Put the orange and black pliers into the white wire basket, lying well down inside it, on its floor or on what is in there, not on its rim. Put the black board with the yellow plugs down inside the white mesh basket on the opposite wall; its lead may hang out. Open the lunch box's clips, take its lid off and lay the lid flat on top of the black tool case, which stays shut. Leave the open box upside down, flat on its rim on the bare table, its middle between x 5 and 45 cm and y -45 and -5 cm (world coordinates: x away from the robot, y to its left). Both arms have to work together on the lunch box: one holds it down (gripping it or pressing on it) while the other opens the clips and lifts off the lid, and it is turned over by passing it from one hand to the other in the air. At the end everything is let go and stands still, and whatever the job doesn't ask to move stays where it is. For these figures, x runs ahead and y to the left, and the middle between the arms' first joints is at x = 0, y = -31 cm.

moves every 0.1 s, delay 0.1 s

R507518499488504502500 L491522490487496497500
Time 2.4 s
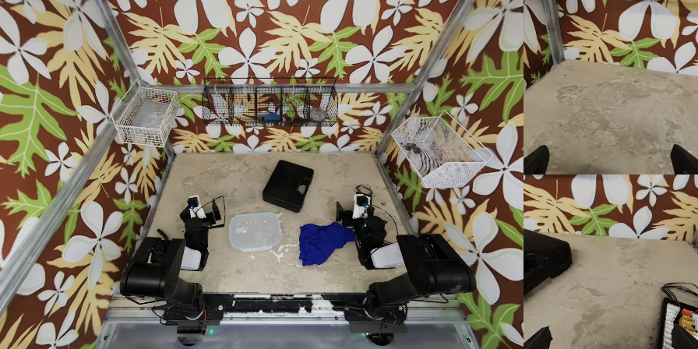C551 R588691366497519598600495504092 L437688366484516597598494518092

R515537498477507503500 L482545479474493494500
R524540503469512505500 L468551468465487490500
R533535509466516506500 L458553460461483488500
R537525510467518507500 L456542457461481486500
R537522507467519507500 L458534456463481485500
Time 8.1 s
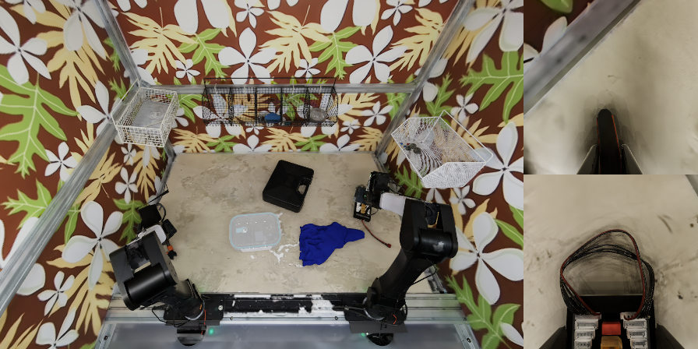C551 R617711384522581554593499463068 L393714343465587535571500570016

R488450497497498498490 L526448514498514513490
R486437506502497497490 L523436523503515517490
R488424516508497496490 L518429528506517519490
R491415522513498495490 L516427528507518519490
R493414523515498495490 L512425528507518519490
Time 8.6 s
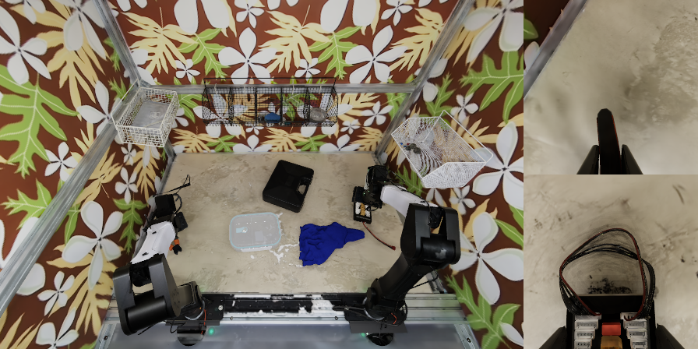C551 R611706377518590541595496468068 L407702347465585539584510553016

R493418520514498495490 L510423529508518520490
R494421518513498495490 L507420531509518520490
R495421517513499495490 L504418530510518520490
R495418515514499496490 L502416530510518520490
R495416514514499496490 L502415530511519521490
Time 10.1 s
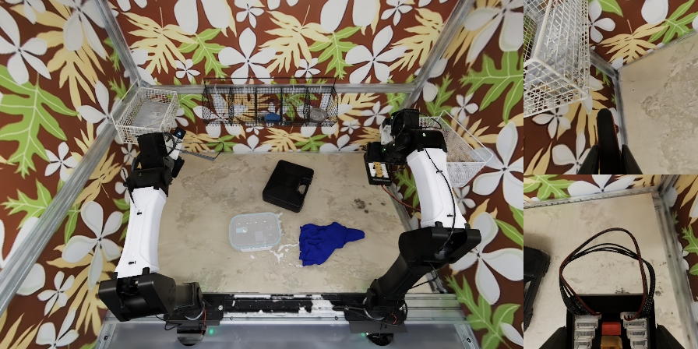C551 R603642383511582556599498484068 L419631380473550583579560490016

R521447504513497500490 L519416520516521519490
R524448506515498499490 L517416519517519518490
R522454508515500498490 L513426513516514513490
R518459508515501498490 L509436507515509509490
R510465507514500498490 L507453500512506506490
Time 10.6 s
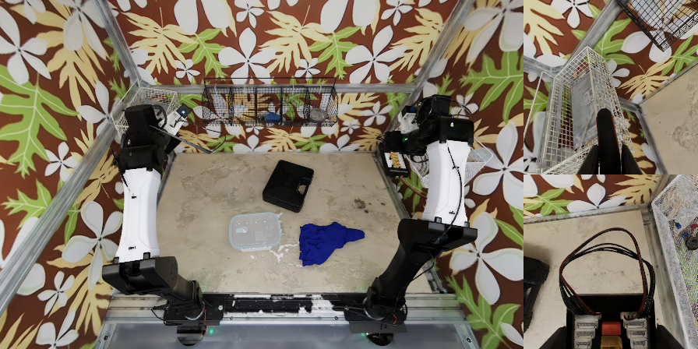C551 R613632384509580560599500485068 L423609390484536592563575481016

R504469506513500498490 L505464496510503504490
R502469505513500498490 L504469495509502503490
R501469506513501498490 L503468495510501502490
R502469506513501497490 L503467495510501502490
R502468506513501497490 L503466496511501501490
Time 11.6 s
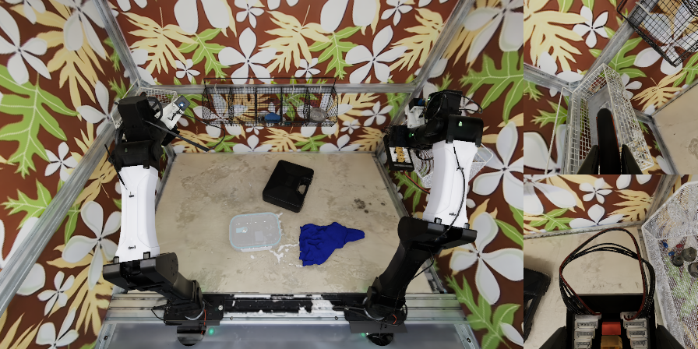C551 R614626386510574566599500486068 L424601391486529595560579485016

R500495498 L501494496
R500499498 L501495496
L499496496
R501504500 L500499498
R501504500
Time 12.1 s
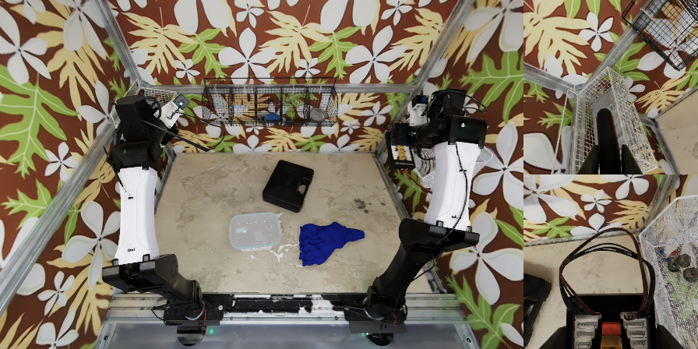C551 R614623386510571570599500486068 L425598390487526596560579487016

R500503500 L499503501
L499503501
L499503501
L499503501
L499503501
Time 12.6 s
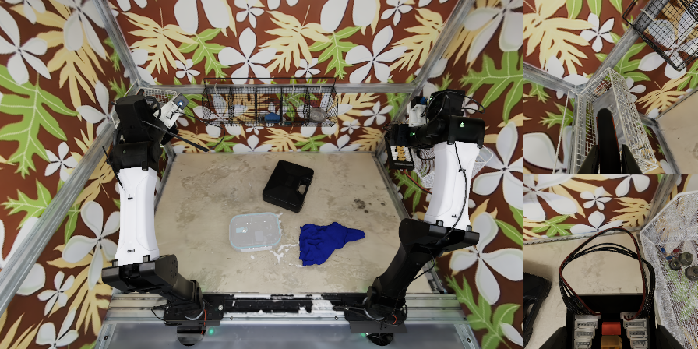C551 R614624386510572569599500486068 L425598390487526596560579487016

L499503501
L500503501
L500503501
L500503501
R505500500 L498503506500500500490
R510501501500500498490 L496503511
R520502503500500496490 L493504523502500502490
R530503506501499494490 L490504535504501503490
R537505509501498493490 L487504544506501504490
R539507512501497492490 L484501546508501505490
R538511515500496492490 L484496545509501506490
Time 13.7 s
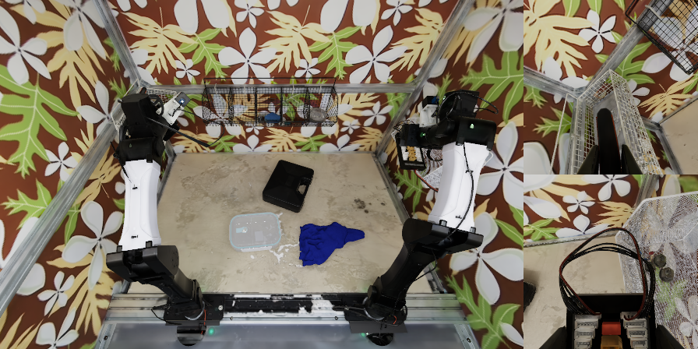C551 R624622385517570570598495482068 L422602399486524596559580488016

R536515518500495492490 L486490544511502506490
R534517518499495494490 L487487544512502506490
R532518517499495496490 L487489544511503506490
R532520516499495498490 L486492543510502505490
R535519515499495497490 L485495541510502503490
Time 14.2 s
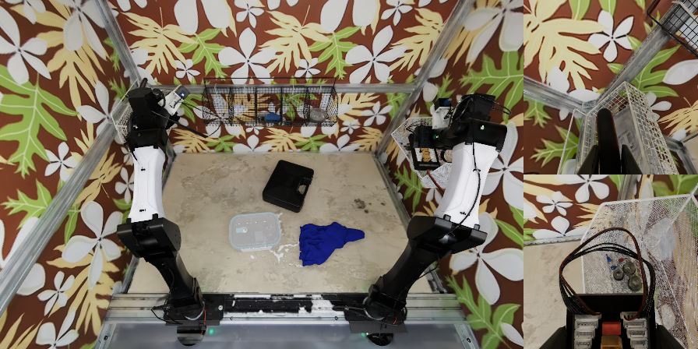C551 R637626387520569570598490482068 L417602416485514598555583496016

R538520514499496496490 L485498534509501495490
R538522512498497496490 L485500527509501487490
R531525512497497496490 L484500520509500477490
R524527513496497497490 L484501516509499470490
R516530513494496498490 L484502514509499466490
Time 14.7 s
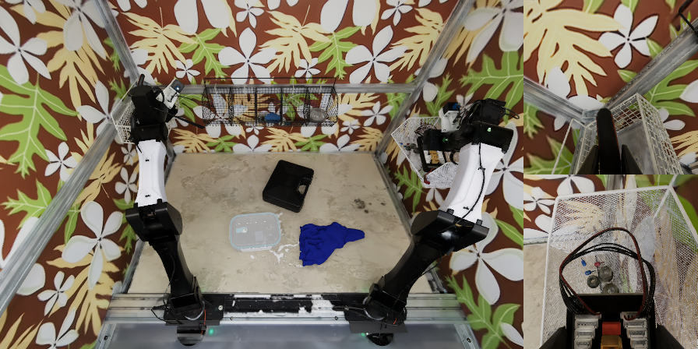C551 R648631389521569569598488482068 L411604428484508598565576504016

R512534513493497500490 L484504514509500464490
R511535511492497500490 L485506513508500464490
R509533510492498500490 L485507512508500465490
R508530509492498500490 L486506510507500466490
R507530508492499500490 L487505509507500467490
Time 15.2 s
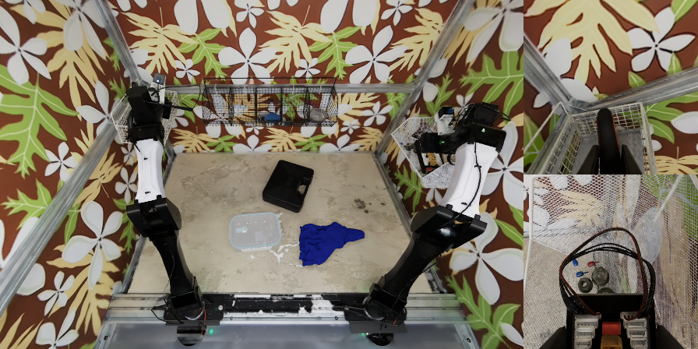C551 R650638392520572566598488484068 L405605431483506598590542513016

R505526507493498500490 L488505508507500468490
R503521504494498500490 L488507507506500469490
R502517503495498500490 L489509507505500473490
R502517503495498500490 L490511507503500477490
R502517503495498500490 L492513507502501482490
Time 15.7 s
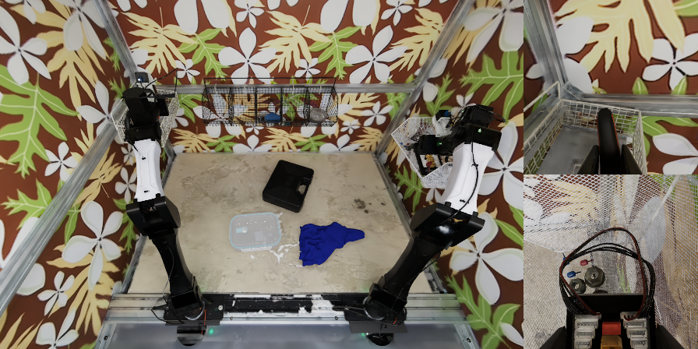C551 R652641393521574564598488483068 L401606432482506598598506518016

R502517503495498500490 L493514506501501485490
R502517503495498500490 L495513506500501489490
R502517503495498500490 L495514506499501492490
R502516503495498500490 L496515506498501495490
R502514502496498500490 L496515506498501497490
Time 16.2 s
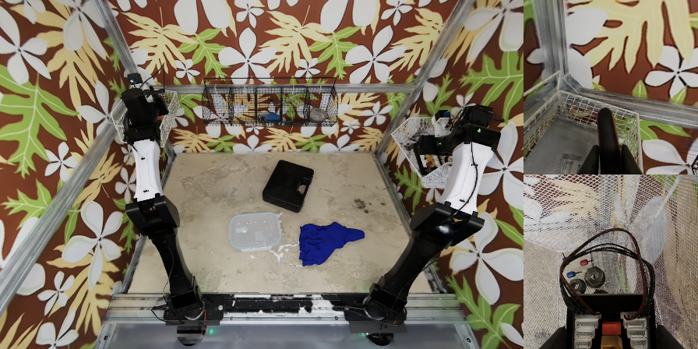C551 R652642393520575563598487484068 L400607433482506598598491519016

R501510500497499500490 L496515506498501498490
R500507498 L496515506
R499507499 L496514506
R499507499 L496512505
R500506498 L496511505
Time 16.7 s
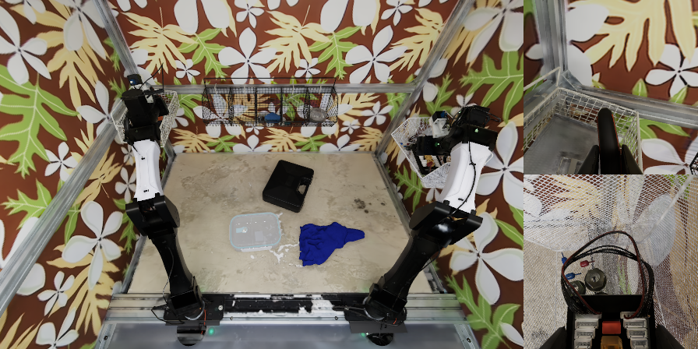C551 R652644394520575563598486486068 L399608433482507598598489518016

R500506498 L497510505
R499506497497501502490 L499508504
R499506498497501502490 L500504502
R499506497498501502490 L500504501
R499506497 L500503501
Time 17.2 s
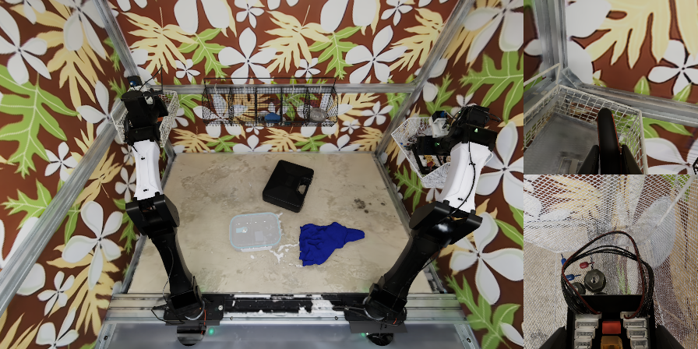C551 R652644395520575563598486486068 L398610434483507598598489518016

R499506497498501502490 L500503501
R499506497497500502490 L500503501
R498506497497500502490 L500503501
R498506497497500502490 L500503500
R499506497498501502490 L500503500
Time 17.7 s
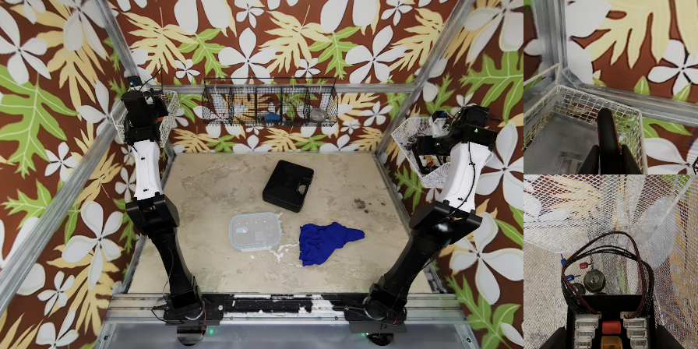C551 R652644395520575563598486486068 L399610434483507598598489518016

R499505497 L500503501
R498505497 L500503500
R498505497 L500503500
R499505497 L500503500
R499505497 L500503500
R499505498 L500503500
R499504498 L500503500
R499505498 L500503500
R499505498498500501518 L500503500499500500522
R499504498498500501518 L500503500499500500522
R499504498498500501516 L500503500499500500518
R500493503503500499500
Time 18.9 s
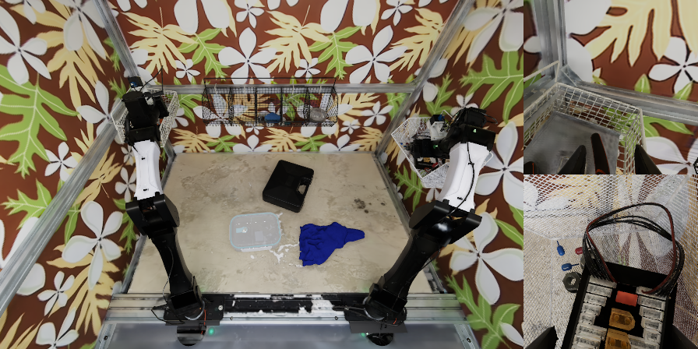C551 R652648393519580557598487486084 L398611434483507598598489518036

R500482505507499498500 L500498499
R500480505507499498500 L500498499
R499475502508499498500 L501496495499500500500
R498471500509499498500 L502494490498500500500
R497465495510499498500 L505491482496500500500
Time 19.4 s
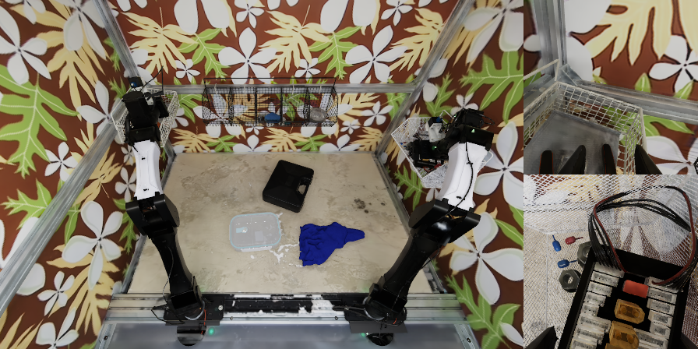C551 R652649393518580557598487486084 L398612434483508598598489518036

R495456490511499497500 L506486475495500500500
R488447486513499497500 L508479467495500501500
R481444484513499497500 L510471463496501501500
R470449484511498499500 L511472458496501501500
R463457486509498501500 L512476456495501501500
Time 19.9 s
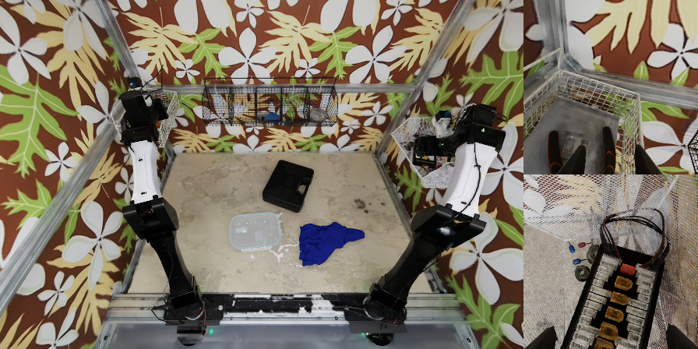C551 R650638389520575563598486485084 L400611428483516597598490519036

R453472485503497506500 L514484448494501502500
R444484484499495510500 L517486442494501504500
R439490482497497514500 L518487437494501505500
R437489481497499516500 L519482435496502506500
R430489487498505519500 L524493440493503505500
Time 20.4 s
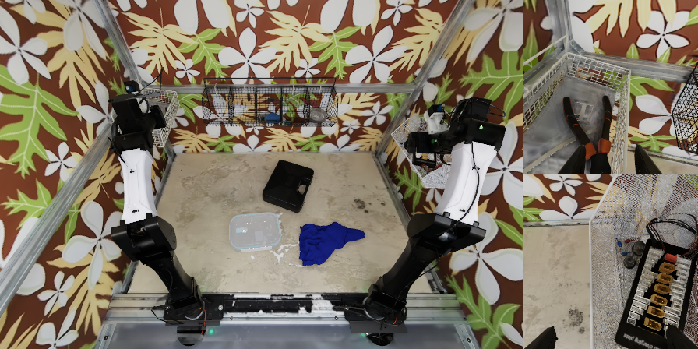C551 R632631385512576564599493490084 L406608409483524596598495518036

R426492494499511522500 L530507444489505505500
R423499499497513523500 L542529454484508503500
R425506500494514522500 L552546461480511502500
R432518499489516520500 L558556465479513502514
R436529499485517519500 L555558464480513503514
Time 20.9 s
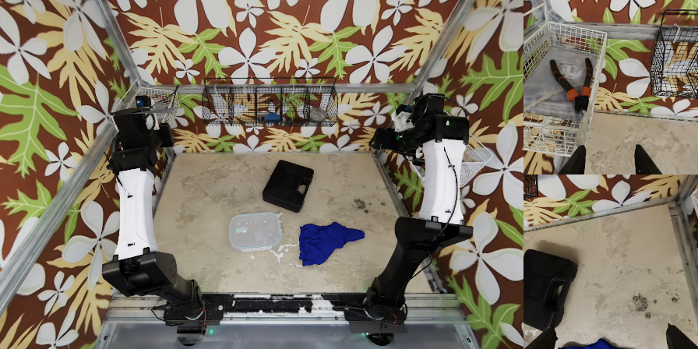C551 R600632385494580559597517486084 L420615390492538592600501509040

R441543499481519516500 L551556461482513503516
R444555500477519515500 L548551458483512504510
R446559497476520511505 L545548456484513504514
R446557495477520509505 L543547454485513504510
R445552490478520506500 L539548451485513504514
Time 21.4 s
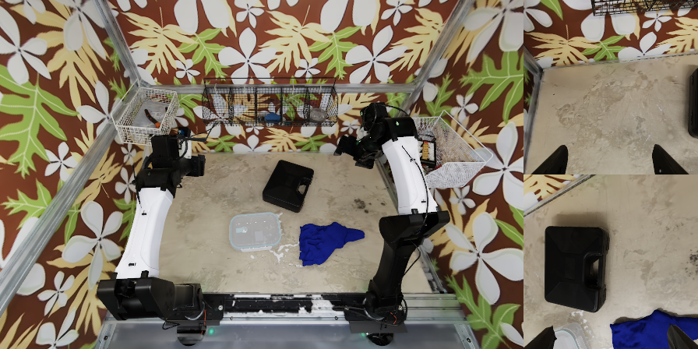C551 R573648384486591539589529466088 L442639376508560579599504487066

R443550487480520504500 L537547449484513505509
R443548484481519502500 L533545448484514505513
R442548481482518501500 L531545447485514505509
R442546479485518500500 L527548446485515506511
R443546477486518498500 L526549445484515506507
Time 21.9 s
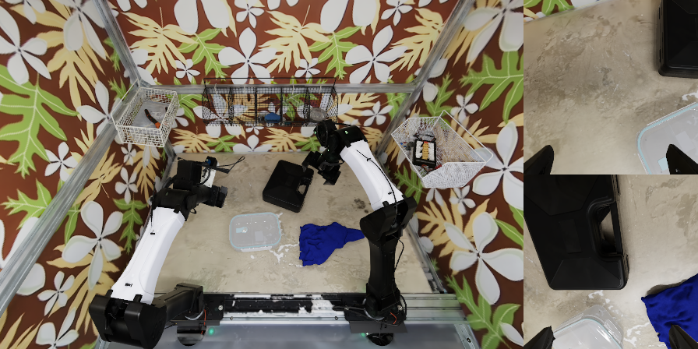C551 R547666377485597517581522445089 L458660357519576562594504466087

R443546475487518497500 L522550447484515506500
R444547475488518496500 L520552447484515507500
R449551470488518495500 L516557445484516508500
R453553467488517493500 L514558444484516508500
R464546470490512492500 L507550451486513508500
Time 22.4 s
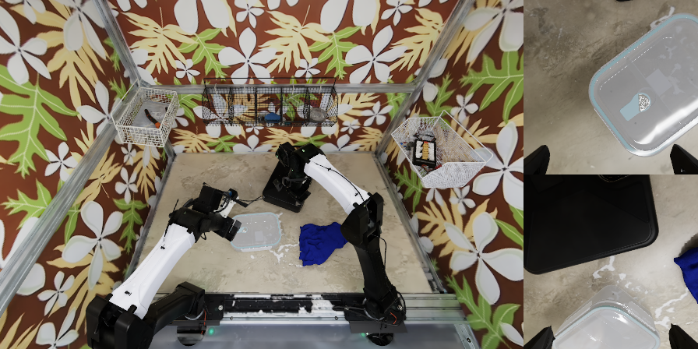C551 R522684365489599502572509431089 L468683336524589539584501445092

R473538475492507493500 L503540459489511507500
R489524485495505494500 L500521476494506504500
R499513492497504496500 L499508487498503502500
R503507497498504497500 L498499496
R504506498498503497500 L498497497
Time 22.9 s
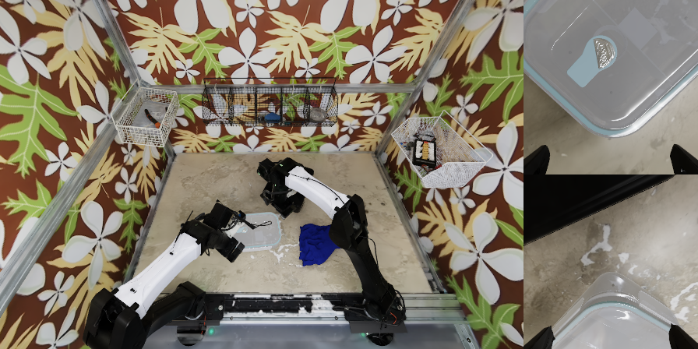C551 R512694357493600495569501427089 L470696325522595524577499436092

R504505498498502497500 L498498496
R504505498498502497500 L498498496
R504505498499501497500 L498499496
R504504498499501497500 L498501496
R504503498 L498502496
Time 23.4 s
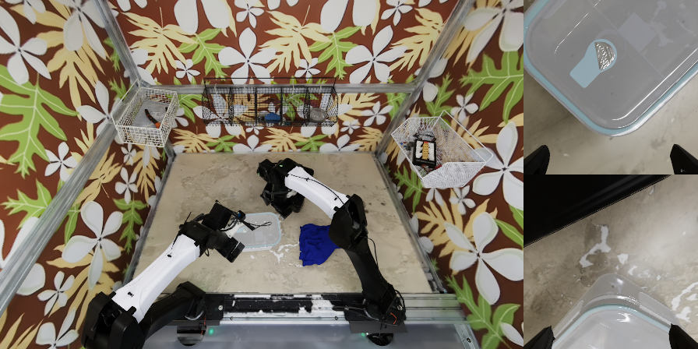C551 R512695357494600495567500426089 L470695325522594526576500435092

R504503499 L499502497
R503502499 L499501498
R502502500
hold
hold
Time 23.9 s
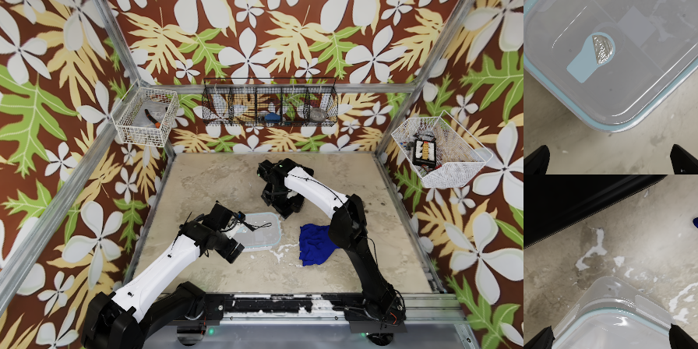C551 R513695357496600494567499426089 L470695324521595525576500435092

hold
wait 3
R501507500 L502507502
R502515500 L503514504
R501523500 L507525507
R497523503502499503500 L510530511
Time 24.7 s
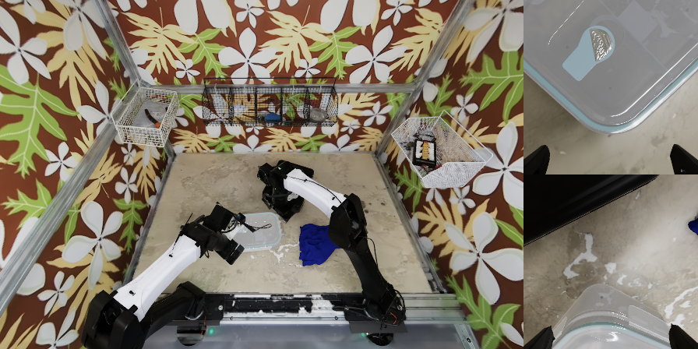C551 R515699356498600492567495426089 L469697323521595524576500435092

R490512503504499504500 L513524515
R485502503505499505500 L513513519504499498500
R477495498505501505500 L503503517505501497500
R472494492505503504500 L490500511504503497500
R464494485504505504500 L476499503503505498500
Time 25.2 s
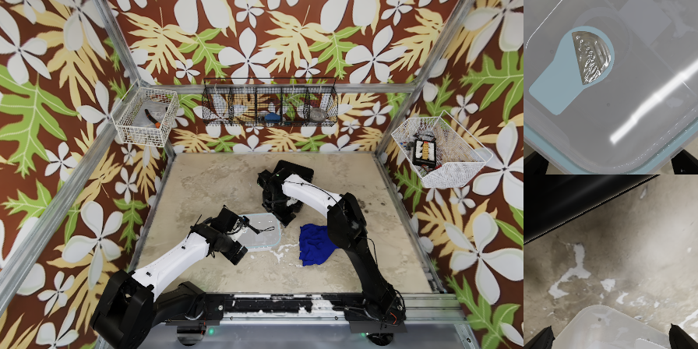C551 R514707354499600491566494425089 L471707325520596522576500435092

R460493482503507504500 L468498496502508498500
R457493481502509504500 L466497492502512498500
R455494481501510504500 L466497490501514498500
R458494480500510503500 L470498489500516497500
R462494480500510503500 L473499487500516497500
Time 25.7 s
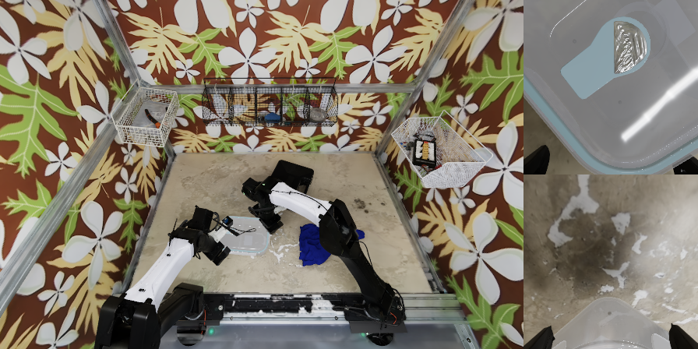C551 R500707347498600495561497421089 L455706325520595524574502433092

R475493486500508502500 L484499487500515497500
R487492492499506502500 L493498488500513497500
R495488503499498506500 L497494482497506496500
R498485510500490511500 L495490476494498495500
R495479514501474521500 L494482474491483494500
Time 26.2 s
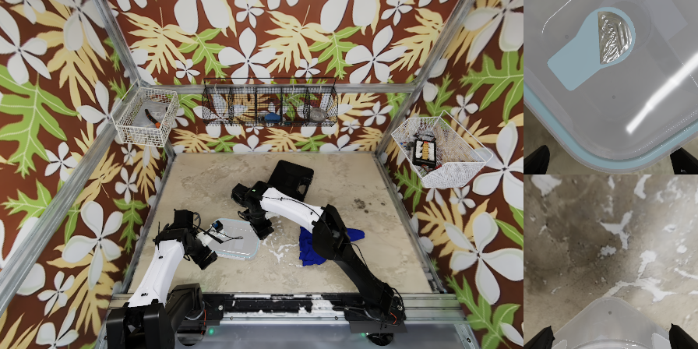C551 R493707343497600495557497418089 L446706321521595522569501427092

R492471518502462530500 L497475474489473493500
R488459517505456536500 L503469489492467491481
R485453514508455540500 L505467502495464490481
R485456503509454539500 L512469515497464488474
R485460497509454539500 L518471523498465486483
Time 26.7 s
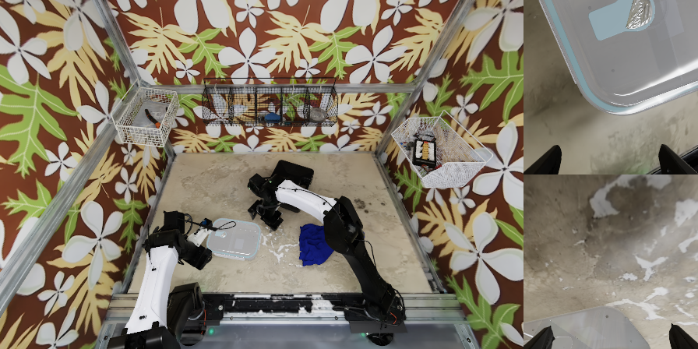C551 R498706348477596486582512444089 L444697317520596521588492453070

R484465492510455539495 L525475528498467484475
R484466490511456540495 L528479532497467482483
R485467487513457542495 L530484531496468482475
R487467488513458543500 L530487529495469482483
R489469487515459544500 L528490524493469483476
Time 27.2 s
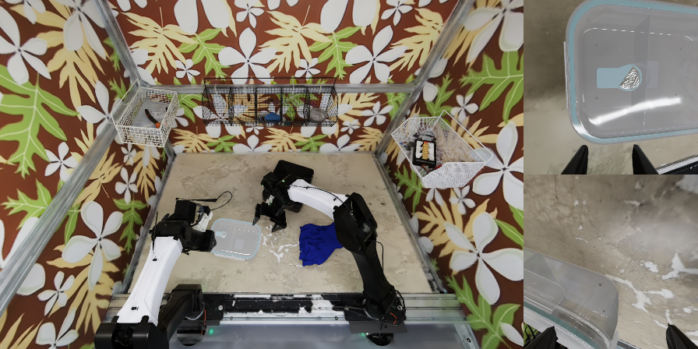C551 R499704343455584470589543487084 L453692324526594523596477488029

R489469487516460546500 L525490522493468484484
R492471484517462547500 L523491521493468484485
R493471483518463549500 L523492520492467484494
R494473481518467549500 L525491521493468483500
R494474480517470548500 L527490522493469482500
